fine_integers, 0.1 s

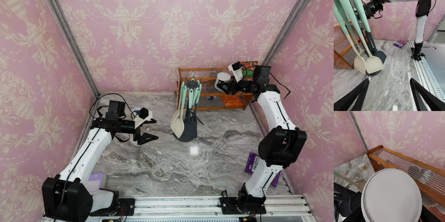R 516 -245 314, 64 67 -36, 71 -71 -5, 62. L 259 105 267, 11 -93 -35, -99 -12 2, 85. Camera -121 60 857, 63 -1 -77, -1 -100 1
51647,-24485,31436,-21080,-8293,-14053,6236,25930,10544,26674,15828,-13766,10720,8514

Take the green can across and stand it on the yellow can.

46791,-22486,33656,-19777,-9677,-14035,5140,24442,10028,27482,15061,-13911,10580,8502
